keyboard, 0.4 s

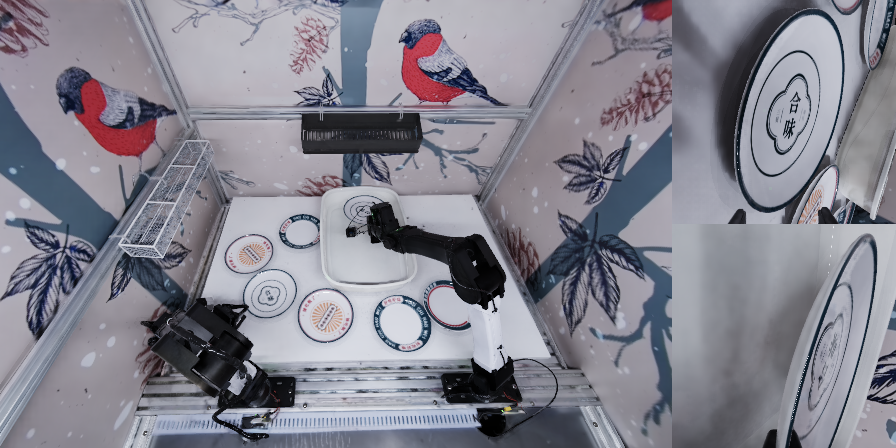R 140 779 663, -15 61 78, -13 -79 59, 4. L -278 803 327, 47 58 67, 32 -82 48, 34. Camera 868, 0 76 65, 100 0 0

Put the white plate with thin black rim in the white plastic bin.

R> d2 f41 s3 x4 L> a2 f36 w4 x1
